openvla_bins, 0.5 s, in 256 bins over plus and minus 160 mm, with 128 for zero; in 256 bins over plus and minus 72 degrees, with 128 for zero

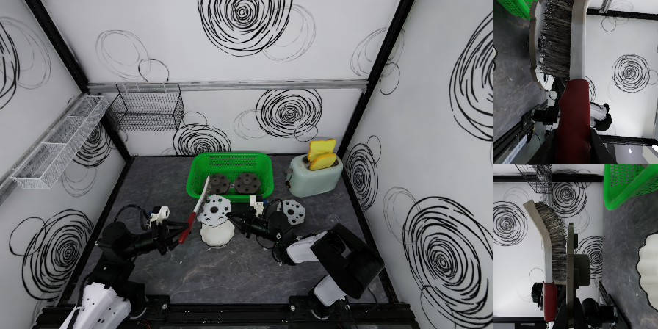R -60 181 779, -93 -28 24, -1 67 74, 6. L -191 203 693, 93 -25 27, 0 -73 -68, 31. Camera 882, -1 -67 -74

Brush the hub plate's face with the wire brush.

128 128 128 128 128 128 0 165 133 121 131 134 135 0
